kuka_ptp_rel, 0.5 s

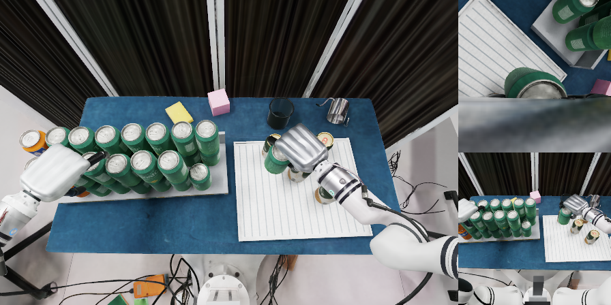R joints 59 -43 5 -117 -63 47 -24, 440 -152 261, 8 31 -95, 69 67 28, 63, tips -26 84 132, -36 136 143, -42 84 99, -60 84 95, -65 80 62. L joints -33 -21 1 -117 96 62 1, 366 308 308, 17 -25 -95, 76 -58 28, 85, tips 19 76 138, 31 149 143, 34 83 89, 46 79 72, 62 74 65. Camera 198 -12 861, 38 0 -93, 1 -100 0

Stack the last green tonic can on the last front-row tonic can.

R: PTP_REL {A1 11.78, A2 -5.39, A3 1.26, A4 -5.40, A5 19.47, A6 3.02, A7 -13.64}
R: GRIP(15.5)
L: PTP_REL {A1 3.71, A2 -0.56, A3 1.97, A4 4.69, A5 3.17, A6 4.67, A7 -1.75}
L: GRIP(91.6)
